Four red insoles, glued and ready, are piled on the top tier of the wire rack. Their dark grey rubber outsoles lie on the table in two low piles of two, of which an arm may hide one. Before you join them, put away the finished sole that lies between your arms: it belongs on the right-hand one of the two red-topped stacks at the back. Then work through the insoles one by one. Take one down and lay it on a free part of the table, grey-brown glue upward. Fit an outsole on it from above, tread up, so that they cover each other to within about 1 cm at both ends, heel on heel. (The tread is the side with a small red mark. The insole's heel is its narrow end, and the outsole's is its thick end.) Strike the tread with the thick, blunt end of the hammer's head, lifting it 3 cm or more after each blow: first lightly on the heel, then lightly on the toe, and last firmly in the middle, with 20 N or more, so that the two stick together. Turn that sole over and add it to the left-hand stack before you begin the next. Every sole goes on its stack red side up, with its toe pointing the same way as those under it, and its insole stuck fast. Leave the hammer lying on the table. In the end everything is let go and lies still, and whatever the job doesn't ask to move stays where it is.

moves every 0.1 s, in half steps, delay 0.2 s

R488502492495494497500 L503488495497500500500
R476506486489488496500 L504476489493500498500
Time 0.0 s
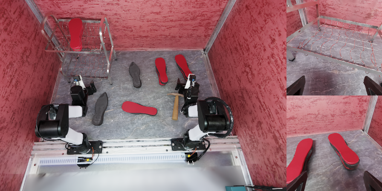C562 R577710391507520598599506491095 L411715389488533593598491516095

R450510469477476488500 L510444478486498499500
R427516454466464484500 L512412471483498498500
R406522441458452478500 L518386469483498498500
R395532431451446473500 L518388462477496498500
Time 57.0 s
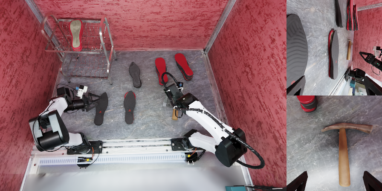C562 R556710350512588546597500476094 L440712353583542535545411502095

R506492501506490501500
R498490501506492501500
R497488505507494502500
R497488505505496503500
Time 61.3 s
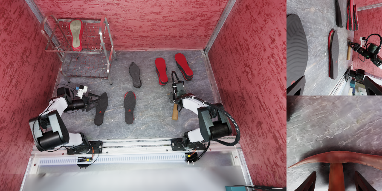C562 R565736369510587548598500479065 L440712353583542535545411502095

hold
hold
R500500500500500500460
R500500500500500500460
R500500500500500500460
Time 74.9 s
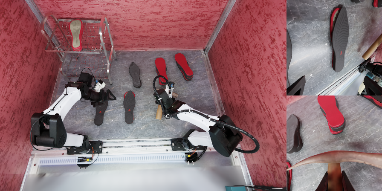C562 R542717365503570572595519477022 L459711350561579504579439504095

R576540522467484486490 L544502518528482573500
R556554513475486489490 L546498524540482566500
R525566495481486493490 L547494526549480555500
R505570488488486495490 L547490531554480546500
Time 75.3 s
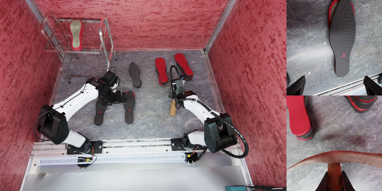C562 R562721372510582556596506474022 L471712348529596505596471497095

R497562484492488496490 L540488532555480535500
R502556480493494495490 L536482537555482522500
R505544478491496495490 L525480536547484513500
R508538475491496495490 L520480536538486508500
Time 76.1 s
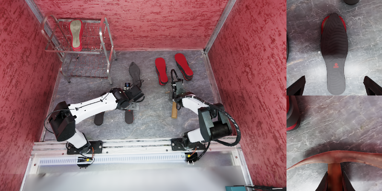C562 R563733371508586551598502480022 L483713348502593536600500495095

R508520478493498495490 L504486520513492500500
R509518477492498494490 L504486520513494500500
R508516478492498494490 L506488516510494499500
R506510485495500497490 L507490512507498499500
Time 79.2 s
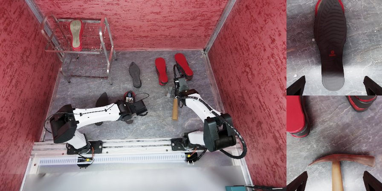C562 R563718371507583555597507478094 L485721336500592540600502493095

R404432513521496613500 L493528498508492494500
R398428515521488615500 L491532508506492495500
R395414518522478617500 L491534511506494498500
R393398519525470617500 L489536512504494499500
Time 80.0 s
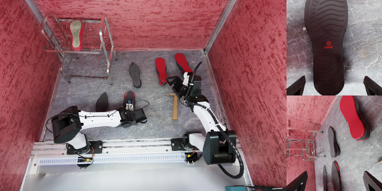C562 R545696377443545569548586483094 L486731332503591541600499495095

R413396489510428568500 L479522510504496505500
R424396488512432552500 L479516510504496505500
R441404482517442536500 L478512508504496505500
R455424478515452524500 L478510508502496506500
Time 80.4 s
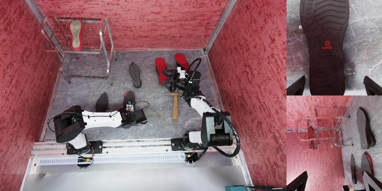C562 R534686381417517554513599489094 L486734332504591542600498495095

R466454471510462515500 L476510509502494506500
R477476472506470508500 L478510508502496506500
R481488474505476503500 L480508507502496506500
R485492479505480503500 L487506503
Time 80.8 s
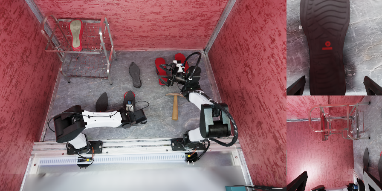C562 R529676382409504541502600495094 L486734333503591542600498496095

R486494480505482503500 L494500502
R487496482504484502500
R490498482504486502500
R493496485504488499500
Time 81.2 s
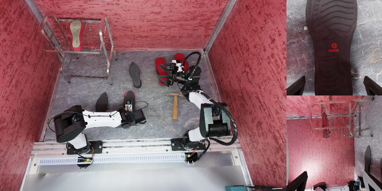C562 R528675381408502538501600495094 L484735334501590543600500497095

R495498491503492500500
R497500497
hold
hold
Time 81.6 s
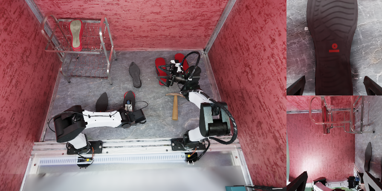C562 R527675379405501533500600497094 L484735334501590543600500497095

hold
hold
L499500498500500500460
L499500498500500500460
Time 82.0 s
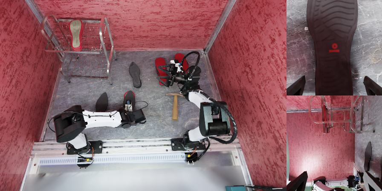C562 R527675379405501532500600497094 L484735334501590543600501497095

L500500500500500500460
L502500499499500498479
L503498500499500498484
L503498500499500498485
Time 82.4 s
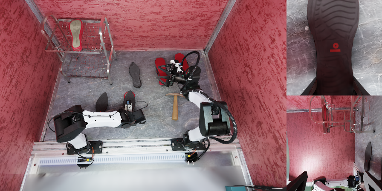C562 R527675379405501532500600497094 L483735333501590543600501497051

L503500500499500498486
L503500500499500498486
L503498500
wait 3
L502480499
L500462497
L525412511502492475490
L552366524506486448490
L571336547514478418490
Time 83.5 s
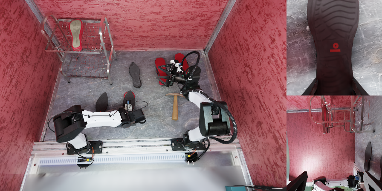C562 R527675379405501532500600497094 L483734333500591541600502497050

L577330558520472402490
L573348562519472395490
L573360562520474392490
L571366560521480388490
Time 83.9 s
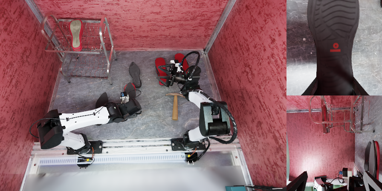C562 R527675379405501532500600497094 L489713339525585547594467508050

L573356562526482384490
L573342562531486381490
L571326560535490377490
L565328555537494383490
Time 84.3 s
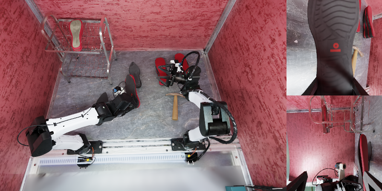C562 R527675379405501532500600497094 L495702348551564557569430517050

L557332549538498390490
L550350541537500407490
L542372535535502421490
L532400523528504440490
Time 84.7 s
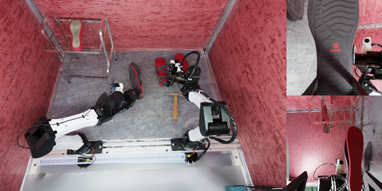C562 R527675379405501532500600497094 L502690356567532567531406513050

L524416514524504454490
L517422504522504464490
L512426498520504471490
L509434495518504475490
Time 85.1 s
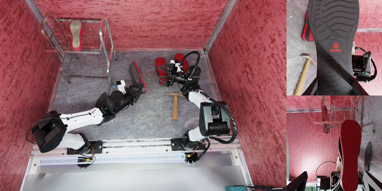C562 R527675379405501532500600497095 L506685361571515569513401509050

L509440495516504479490
L508444494516504482490
L508446494516504482490
L506448495514504483490
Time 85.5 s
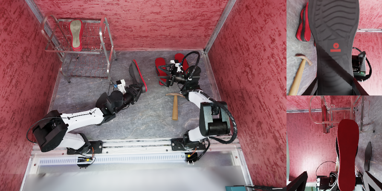C562 R527675379405501532500600497095 L506683362571511569509401507050

L506454495513504484490
L505464496511502488490
L503472497508502491490
L502482499506500495490
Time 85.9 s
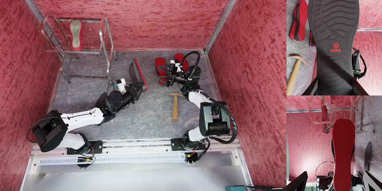C562 R527675379405501532500600497095 L507679361572505569504400504050

L500492500
hold
hold
L500504500
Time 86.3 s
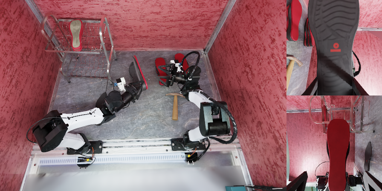C562 R527675379405501532500600497095 L507676361573500569500400500050

L500504500
L500504500
L500504500
L500504500
L500504500
L500504500
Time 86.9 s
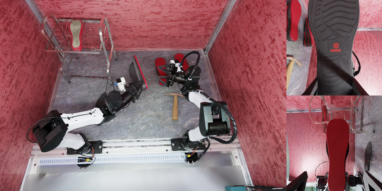C562 R527675379405501532500600497095 L507676361573500569500400500050

L500504500
L500504500
L500504500
L500504500
R480502488 L500504500
R461502478500502500500
R436504465
R426506458
R432510471499506498500
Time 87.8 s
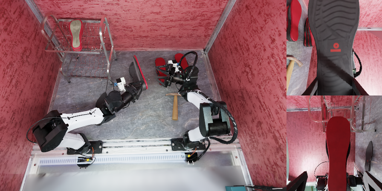C562 R522675377405501531500600497095 L507676361573500569501400500050

R442512486497508497500
R456514500497510497500
R460512505500510497500
R464510507500508497500
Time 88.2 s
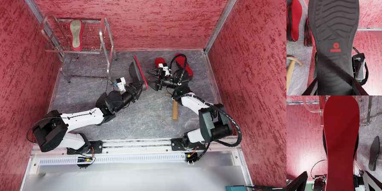C562 R509674371404501529500600497095 L507676361573501569501400500050

R467510507
R481508511
R493506511
R499504508
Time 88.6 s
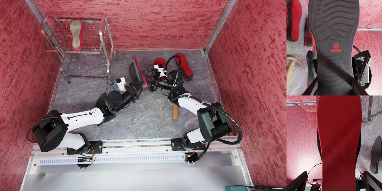C562 R503675371405502531501600496095 L507676361573501569501400500050

R499504506
R499504506
R500504503
R500504503
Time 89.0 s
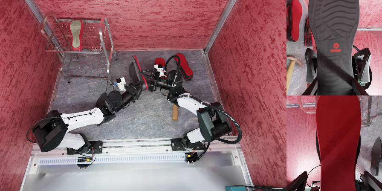C562 R503676372405503532501600496095 L507676361573501569501400500050

hold
hold
hold
hold
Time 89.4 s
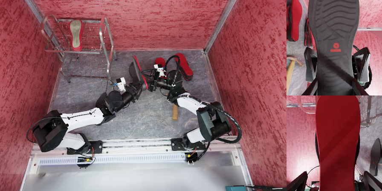C562 R503676372406503533502600497095 L507676361573501569501400500050

R500498500500500500460
R500498500500500500460
R500498500500500500460
R500496500501498502469
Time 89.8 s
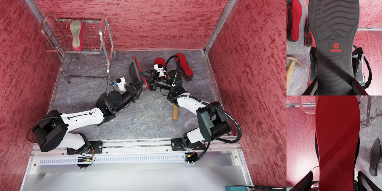C562 R503676372406503533502600497068 L507676361573501569501400500050

R500496500501498502471
R499496498501498502472
R499496498501498502472
R499496498
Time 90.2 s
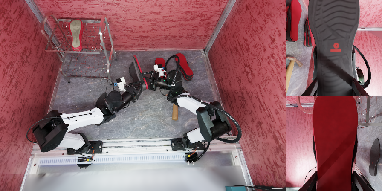C562 R503677372405503533502600496057 L507676361572500569501400500050

hold
R499496498
R500496500
R500496500
R500496500
R500496497
R500496497
R500496497
R500496497
R502496499
R502496499
R500496497
R499496498
R499496498
R502496499
R502496499
hold
R499496498
R499496498
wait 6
L500500500499500498540
L500502500500500500540
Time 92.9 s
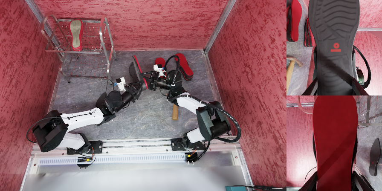C562 R502677372405503532502600496057 L507676362572500569501400500050

L500502500500500500533
L500502500500500500508
R501504502
R501504502
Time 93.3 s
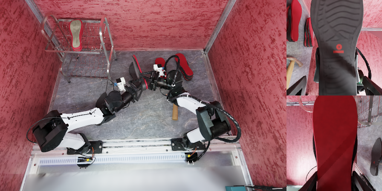C562 R502676372405502531501600497057 L507676362572500569501400500093

R501504502
R503504503
R501504502 L482502494
R501504502 L465502490498500501500
R520512512501506494490 L435510476498500507500
R541518523504510489490 L410510471497496513500
